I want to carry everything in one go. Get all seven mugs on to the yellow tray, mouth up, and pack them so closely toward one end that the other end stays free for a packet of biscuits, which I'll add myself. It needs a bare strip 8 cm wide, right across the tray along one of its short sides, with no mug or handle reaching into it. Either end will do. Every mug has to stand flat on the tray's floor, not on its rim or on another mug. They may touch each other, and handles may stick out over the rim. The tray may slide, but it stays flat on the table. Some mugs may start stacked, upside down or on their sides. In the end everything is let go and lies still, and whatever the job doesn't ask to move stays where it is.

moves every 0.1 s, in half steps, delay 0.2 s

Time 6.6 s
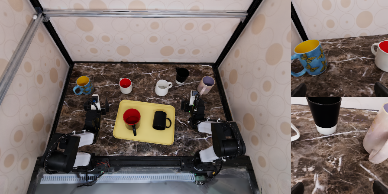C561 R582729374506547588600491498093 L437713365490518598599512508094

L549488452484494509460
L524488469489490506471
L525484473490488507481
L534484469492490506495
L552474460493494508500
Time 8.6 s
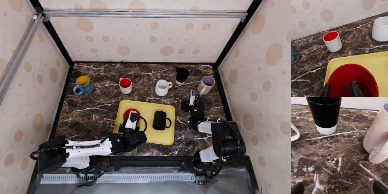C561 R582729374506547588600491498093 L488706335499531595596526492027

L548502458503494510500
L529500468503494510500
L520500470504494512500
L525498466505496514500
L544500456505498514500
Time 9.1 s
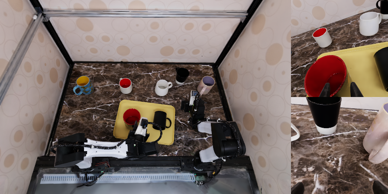C561 R582729374506547588600491498093 L499709327499535594596528491027

L529498465507498512500
L523500470508498514500
L525502471507498515500
L546506462508500517500
L530502470507500515500
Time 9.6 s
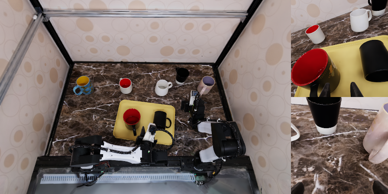C561 R582729374506547588600491498093 L510712320499537593595528489027

L517520487506500518500
L513536500506500518500
L515534503505502516500
L511542514505502514500
L504538522506502511500
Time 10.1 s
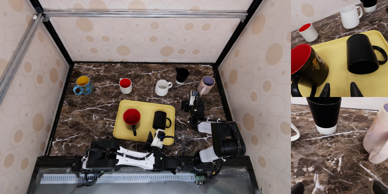C561 R582729374506547588600491498093 L519718315500537593594532488027

L498542527504500512500
L492546526505500516500
L492534519504502515500
L491528514505502514500
L491522514505502514500
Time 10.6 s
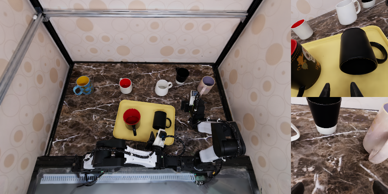C561 R582729374506547588600491498093 L521725318500537593594531488027

L489522516505500514500
L487522515505500516500
L484522515505500516500
L483522513505500516500
L483522513505500516500
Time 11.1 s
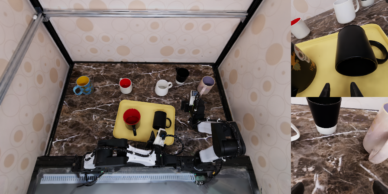C561 R582729374506547588600491498093 L523729320501537593595530487027

L484518509504500515500
L483512508504500515500
L484508505504500515500
L481508505505500516500
L481508505505500516500
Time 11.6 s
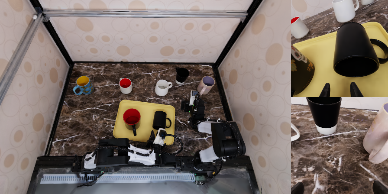C561 R582729374506547588600491498093 L523731321501536593594530487027

L479508506503500518500
L484506505504498515500
L486502505504498512500
L491498502503498508500
L497492502
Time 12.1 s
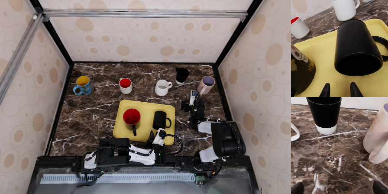C561 R582729374506547588600491498093 L521733321500536593593535487027

L501490502
L504490502
L506492501
L506494501
L504496499
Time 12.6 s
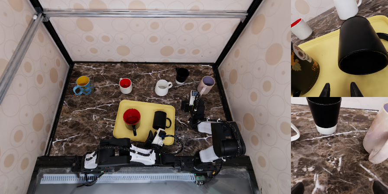C561 R582729374506547588600491498093 L520733322498535594591539487027

hold
hold
hold
hold
L500506520
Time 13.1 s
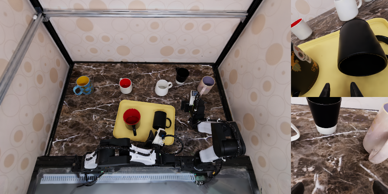C561 R582729374506547588600491498093 L520732322498535594592537488027

L501510537
L499510536
L500512533
L505508526501506502500
L505510526500506500500
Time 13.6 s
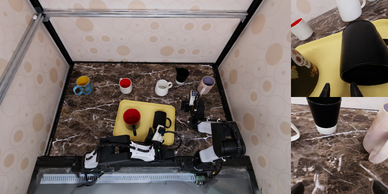C561 R582729374506547588600491498093 L519733327496535594592537490027

L507508525
L509504521
L509504516
L507506512497506500500
L504510515497506500500
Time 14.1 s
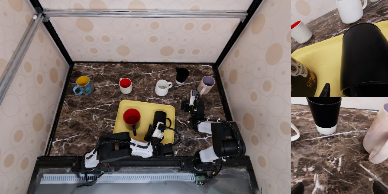C561 R582729374506547588600491498093 L520734332496533594592538490027

L502510516
L504510512497504500500
L506508505496506498500
L507510500494506499500
L506510498494506499500
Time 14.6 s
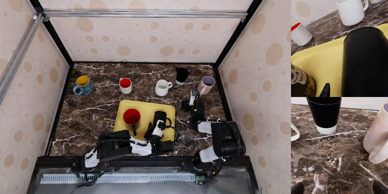C561 R582729374506547588600491498093 L520734335496532595592538491027

L503510498494504499500
L503510498494504499500
L503510498494504499500
L503508498
L502504499
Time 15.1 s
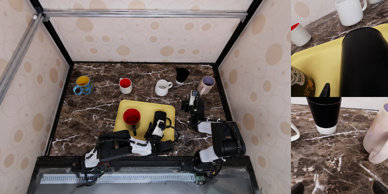C561 R582729374506547588600491498093 L520735335497533595592538489027

hold
hold
hold
hold
hold
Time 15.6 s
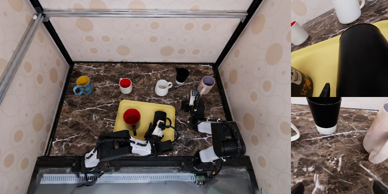C561 R582729374506547588600491498093 L520736335499534594592538487027

L500498500502500499473
L500498500502500499473
L498496501500500500491
L494502499500500507493
L494502499500500507493
L494502499500500507493
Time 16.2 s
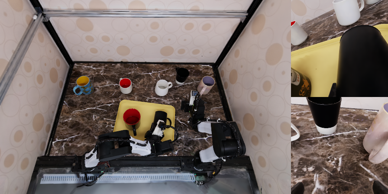C561 R582729374506547588600491498093 L521735335500534594593535488008

R502486499493500498500 L494482499498500507493
R502472499486498495500 L494460499498500507493
R514450515477496493500 L494452499487496500493
R527430532471494492500 L500448500480492490493
R541440537460492490460 L504448502470486477493
R542462526447490490460 L506444501466480465493
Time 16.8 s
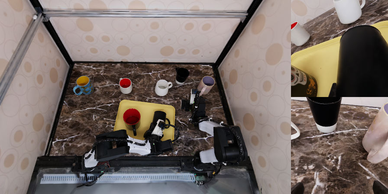C561 R583725376507553585599490499093 L519734334498538592591540486008

R538480516440486493462 L509438498464474459493
R534494512434484495482 L512434496465470454493
R535498506432484499491 L518436491465468454493
R534492505433484501500 L522438489466466453493
R532484503434484505500 L523440487465466454493
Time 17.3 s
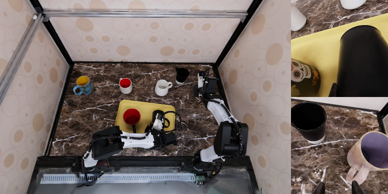C561 R593711388507571570599486504037 L518730334491561578594531487008

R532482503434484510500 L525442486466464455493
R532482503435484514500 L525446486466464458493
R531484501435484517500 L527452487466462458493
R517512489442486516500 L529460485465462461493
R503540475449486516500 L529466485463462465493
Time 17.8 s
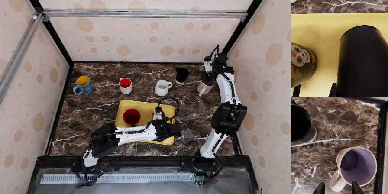C561 R603703401502588547599491513037 L520724331490581558599512499008

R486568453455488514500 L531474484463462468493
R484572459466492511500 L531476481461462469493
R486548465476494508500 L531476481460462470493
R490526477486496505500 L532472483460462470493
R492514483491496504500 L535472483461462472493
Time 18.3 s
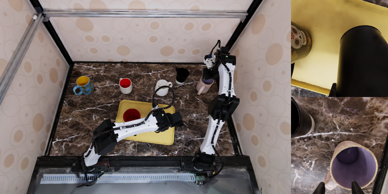C561 R606710404495596527598500519037 L523720329494594534598500518008

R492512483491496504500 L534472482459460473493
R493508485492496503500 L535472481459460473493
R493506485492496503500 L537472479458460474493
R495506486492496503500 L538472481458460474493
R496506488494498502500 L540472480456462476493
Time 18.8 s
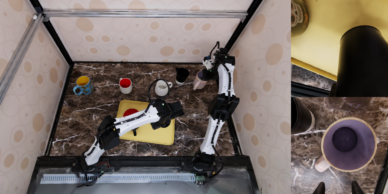C561 R605711403493597525598502519037 L526717327500600509592496539008

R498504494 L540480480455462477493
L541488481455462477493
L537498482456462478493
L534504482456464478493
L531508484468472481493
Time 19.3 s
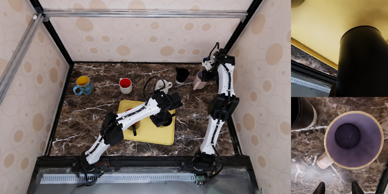C561 R604712401492597522598503520037 L530716326509599486581501558008

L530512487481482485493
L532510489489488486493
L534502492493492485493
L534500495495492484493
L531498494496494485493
